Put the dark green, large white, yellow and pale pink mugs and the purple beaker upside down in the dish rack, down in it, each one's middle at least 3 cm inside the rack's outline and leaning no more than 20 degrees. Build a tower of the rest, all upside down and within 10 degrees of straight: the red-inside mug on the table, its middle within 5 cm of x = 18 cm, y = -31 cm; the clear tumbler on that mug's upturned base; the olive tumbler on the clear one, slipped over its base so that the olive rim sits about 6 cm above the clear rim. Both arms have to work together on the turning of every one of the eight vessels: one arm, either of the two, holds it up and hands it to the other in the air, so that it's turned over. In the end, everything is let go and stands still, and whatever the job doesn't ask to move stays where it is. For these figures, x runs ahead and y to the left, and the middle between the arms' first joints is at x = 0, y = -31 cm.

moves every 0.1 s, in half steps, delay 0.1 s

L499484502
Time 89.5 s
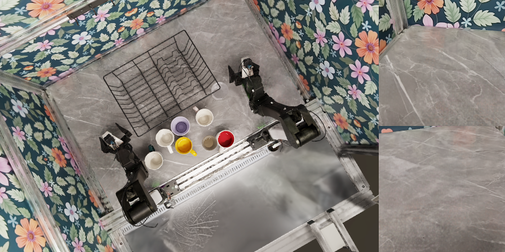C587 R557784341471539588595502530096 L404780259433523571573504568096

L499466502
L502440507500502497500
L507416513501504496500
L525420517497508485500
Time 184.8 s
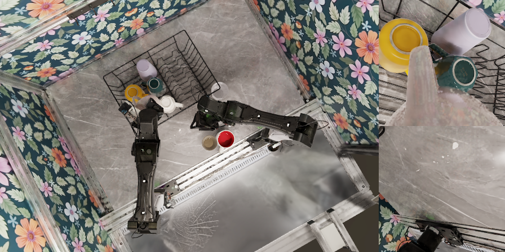C587 R506768261445577467583554487042 L454743284477570567562458566079

R578504470519492467500 L445572479451504533490
R567500477517492472500 L452564480455502528490
R577498477521490471500 L452566477453502527490
R586498482523490467500 L453566473453504527490
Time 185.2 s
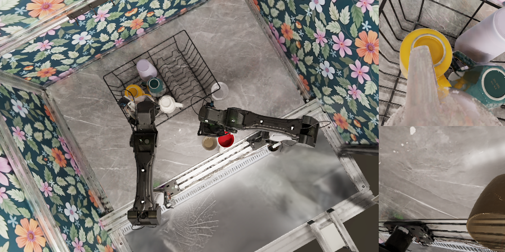C587 R514770255459586469591541494042 L448749285469575558567474570079

R575496486521490473500 L461554472458504523490
R584494490522490472500 L461552469460502522490
R593494495526488467500 L465550467461502520490
R579492497521490473500 L471542469466502517490
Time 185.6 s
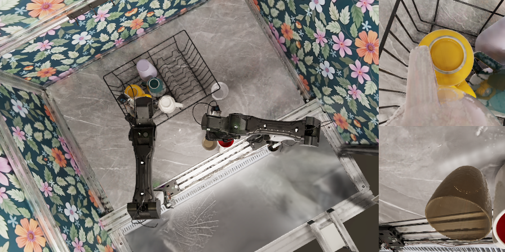C587 R524771251473593476596528503042 L444754286464578551570487570079

R584486500524488473500 L477536468470500512490
R586486507525488472500 L483532466474500510490
R582484506524486473500 L485528468475500508490
R578484508522488476500 L485528468477498507490
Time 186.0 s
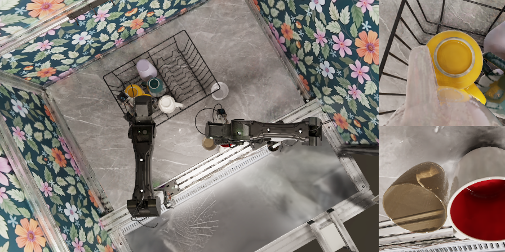C587 R533770249486598483598516512042 L442755286462579548571491570079

R571484513522490479500 L486528466477498507490
R566482514519490482500 L488526470479498507490
R557482515518492484500 L493520474483498505490
R548484513514494486500 L497514482489500501490
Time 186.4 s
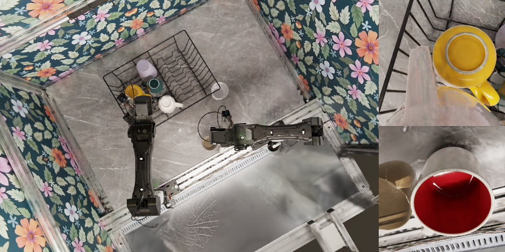C587 R541769249496599491598506518042 L441757284460581543571497570079

R544484512513494487500 L499508489493500499490
R541484512512494489500 L499506494
R541484512513494490500 L501504498
R541484512512494492500
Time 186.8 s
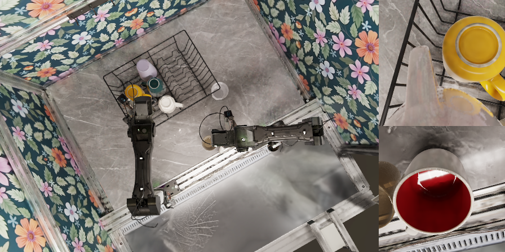C587 R544768249501600495598501521042 L440759282459582540571501571079

R538484513512494492500
R533486513508496493500
R527488511508498493500
R523488510507498495500
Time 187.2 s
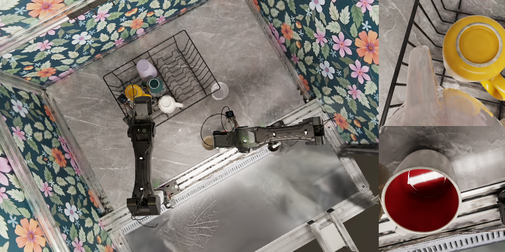C587 R546767250503600497597498523042 L440759282459582540571501571079

R523490510505498497500
R521490509505498497500
R518492509
R513494506
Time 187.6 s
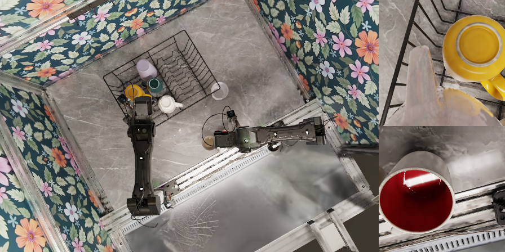C587 R548766251504600499597497523042 L440759282459582540571501571079

R508498503
hold
hold
hold
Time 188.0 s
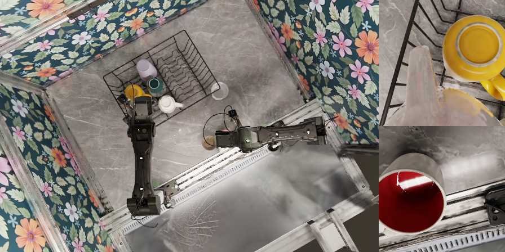C587 R549766251505600500597495524042 L440759282459582540571501570079

hold
R501504496 L503514502
R502508491 L505530504
R504518488500504500500 L508558503
R508528486500508500500 L510580497
R510538487498520499500 L510592497
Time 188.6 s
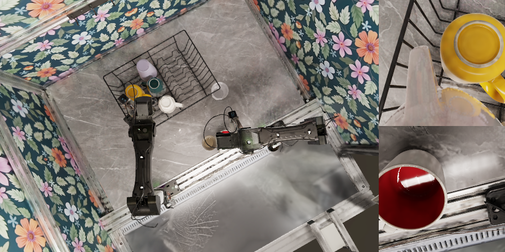C587 R550766250504600500597496525042 L440763282459582540571501570079

R507542488500528500500 L510594503
R501532493499526502500 L511564509
R498534493499534502500 L508554509506498502490
R495536496499544502500 L505548509507498501490
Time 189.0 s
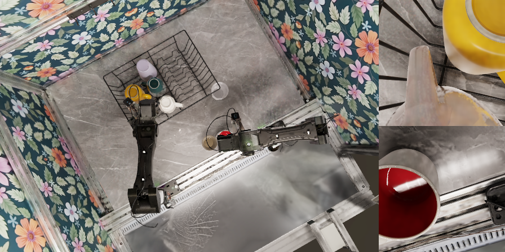C587 R552771249505600501598495517042 L441777281460584538571502570079

R498548496497550500500 L505550504506498502490
R498552496497552500500 L503550500
R495560496497544500500 L501538498
R494564495496538502500 L502526501
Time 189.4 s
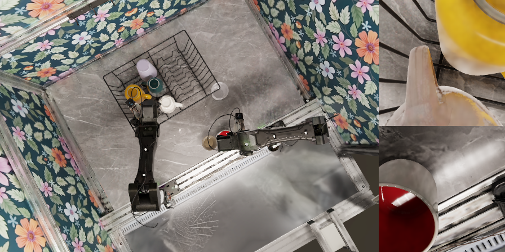C587 R552777249506600501600494497042 L442784281460583539571501570079

R494570495496528502500 L503516500
R495572493496520502500 L502514497
R495564493496514502500 L501514493499498502514
R494556495496510502500 L500514490498498503514
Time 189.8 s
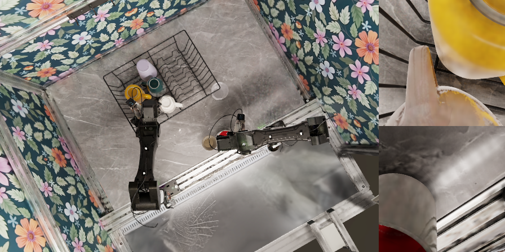C587 R553786249505600500599495487042 L442784283460582541571499570079

R494538495496508502500 L502514488496498502513
R495526496496508499500 L504518483493498502500
R498518496497506498460 L507504478490498500500
R502516497497506495460 L512486476491498498500
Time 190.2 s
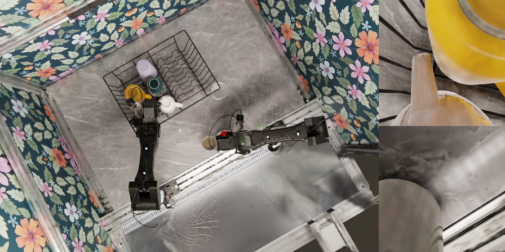C587 R551789248503600500599497485032 L442784284459580543571499570091

R505516497497506495480 L514454473494498498500
R506516499497506495495 L518422474
R505516497498506496495 L515416481
R505514497498504496495 L520410475507498495500
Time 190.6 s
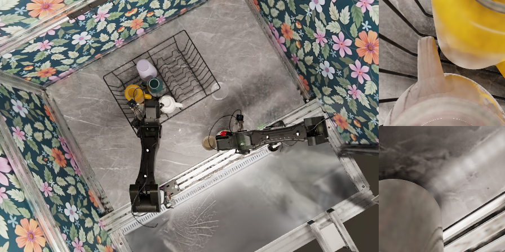C587 R551790248503600500599497485006 L444780281459582540571500571091

R505514497 L524420463505498491500
R504514498 L528424458503498490500
R508512496 L538418456510498485500
R511510493 L544420451513498477500
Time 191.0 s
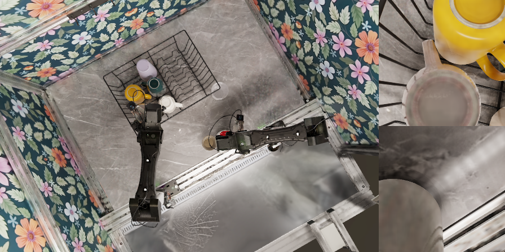C587 R551790248503600500599497484006 L447768278461581544570495571091

R512508492 L546426445514498473500
R516500487 L550430440518498468500
R521492483 L554434438517498465500
R522486482 L553446443515498466500
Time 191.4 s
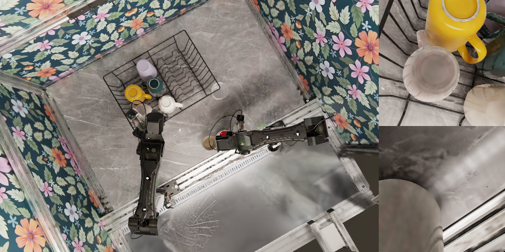C587 R551790248503600500598497482006 L453756271468579553568480571091

R525464482 L551462452514500460500
R525442484496500499495 L553474463515500456500
R515414494491500505495 L550488486516502451500
R503394502487500510495 L546496506517504452500
